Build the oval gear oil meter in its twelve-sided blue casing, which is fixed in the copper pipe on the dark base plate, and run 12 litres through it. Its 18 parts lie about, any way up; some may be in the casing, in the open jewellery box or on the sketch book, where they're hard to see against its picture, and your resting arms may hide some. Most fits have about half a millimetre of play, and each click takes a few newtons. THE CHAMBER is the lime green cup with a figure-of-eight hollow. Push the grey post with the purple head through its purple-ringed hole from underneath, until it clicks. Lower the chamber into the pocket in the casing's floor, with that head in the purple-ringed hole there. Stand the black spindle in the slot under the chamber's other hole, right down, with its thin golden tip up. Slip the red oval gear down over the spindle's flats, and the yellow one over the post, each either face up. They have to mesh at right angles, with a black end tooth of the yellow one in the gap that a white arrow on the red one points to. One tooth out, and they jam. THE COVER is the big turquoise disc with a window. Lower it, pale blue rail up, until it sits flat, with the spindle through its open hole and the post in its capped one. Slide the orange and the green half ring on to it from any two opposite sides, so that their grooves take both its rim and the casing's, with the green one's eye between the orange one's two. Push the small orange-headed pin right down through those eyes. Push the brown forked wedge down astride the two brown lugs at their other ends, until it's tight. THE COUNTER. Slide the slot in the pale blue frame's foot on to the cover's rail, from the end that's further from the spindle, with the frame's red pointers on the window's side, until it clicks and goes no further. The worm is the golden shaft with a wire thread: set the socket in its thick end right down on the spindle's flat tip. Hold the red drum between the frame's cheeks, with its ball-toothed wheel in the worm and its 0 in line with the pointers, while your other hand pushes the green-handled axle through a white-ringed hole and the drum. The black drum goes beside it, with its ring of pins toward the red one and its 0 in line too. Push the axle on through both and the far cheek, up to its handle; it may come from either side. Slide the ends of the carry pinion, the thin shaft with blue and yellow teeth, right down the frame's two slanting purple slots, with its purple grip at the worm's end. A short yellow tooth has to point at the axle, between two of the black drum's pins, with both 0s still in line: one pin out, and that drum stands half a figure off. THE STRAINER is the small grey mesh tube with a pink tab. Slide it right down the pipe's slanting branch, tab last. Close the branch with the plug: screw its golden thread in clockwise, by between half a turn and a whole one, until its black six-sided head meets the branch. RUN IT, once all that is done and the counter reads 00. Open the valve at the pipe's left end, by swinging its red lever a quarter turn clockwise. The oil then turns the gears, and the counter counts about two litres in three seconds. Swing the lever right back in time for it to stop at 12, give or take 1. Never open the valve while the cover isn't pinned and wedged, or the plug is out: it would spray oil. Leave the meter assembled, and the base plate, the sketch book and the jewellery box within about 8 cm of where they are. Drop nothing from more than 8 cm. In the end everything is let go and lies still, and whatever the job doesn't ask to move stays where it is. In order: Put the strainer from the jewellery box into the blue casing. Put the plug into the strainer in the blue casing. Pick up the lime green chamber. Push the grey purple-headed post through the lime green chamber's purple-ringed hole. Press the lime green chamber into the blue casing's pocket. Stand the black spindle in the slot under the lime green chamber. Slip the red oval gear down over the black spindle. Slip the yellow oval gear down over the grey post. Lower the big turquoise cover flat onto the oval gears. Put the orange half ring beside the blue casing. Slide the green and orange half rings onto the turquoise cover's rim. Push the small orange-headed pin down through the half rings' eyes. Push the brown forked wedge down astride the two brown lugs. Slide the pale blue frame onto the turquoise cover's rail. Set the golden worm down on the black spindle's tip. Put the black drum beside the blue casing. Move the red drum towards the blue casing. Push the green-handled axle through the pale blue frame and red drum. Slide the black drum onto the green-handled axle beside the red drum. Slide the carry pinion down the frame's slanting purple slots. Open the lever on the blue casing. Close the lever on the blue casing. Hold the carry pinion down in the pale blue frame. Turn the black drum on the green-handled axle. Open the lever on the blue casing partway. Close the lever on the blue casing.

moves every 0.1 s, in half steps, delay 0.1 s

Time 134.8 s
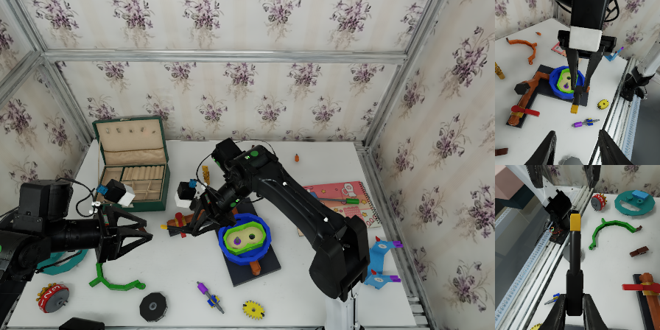C550 R467658330430559460465520591015 L447642324580550533549477416041

R500482487495494509490 L524498501511518489500
R501482489495496509490 L523498500510518490500
R501484492496496508490 L523498500511518491500
R501488494499498506490 L522494498511516491500
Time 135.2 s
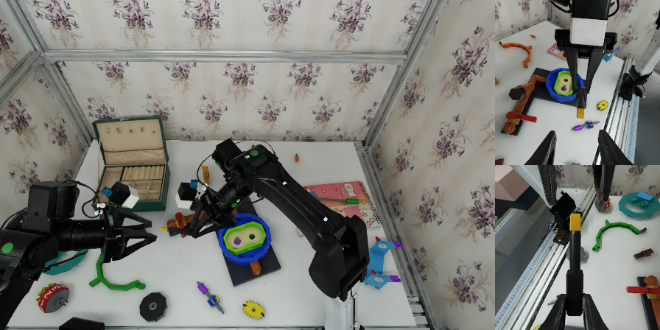C550 R467657329430557458463521590015 L448644325583547530545478413041

R500492497 L519492498509514493500
R499496498 L514490499507510492500
L513486497507510492500
L513488497505508493500
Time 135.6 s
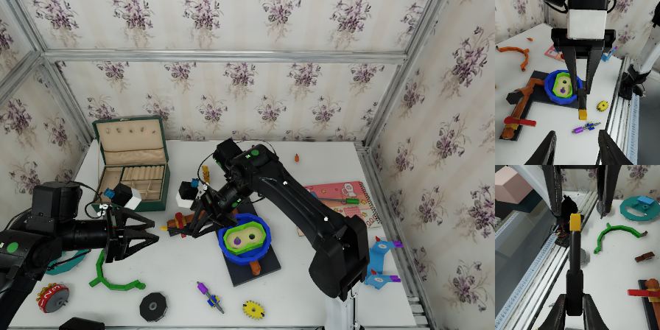C550 R467656329429556457461521590015 L449645325584546529542479412041

L512488496503508495500
L512488496503508495500
L509490498503506495500
L507492499
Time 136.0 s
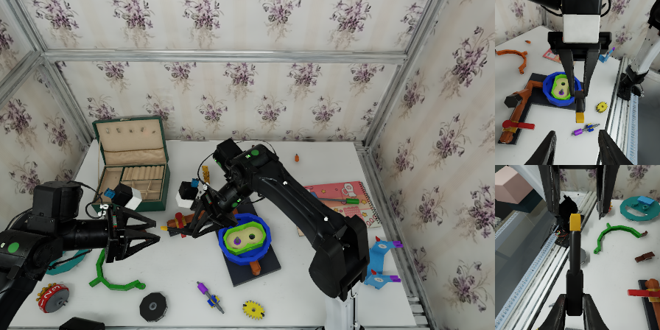C550 R467656329429556457461521590015 L450644324585544528540480411041

L503496500
hold
hold
hold
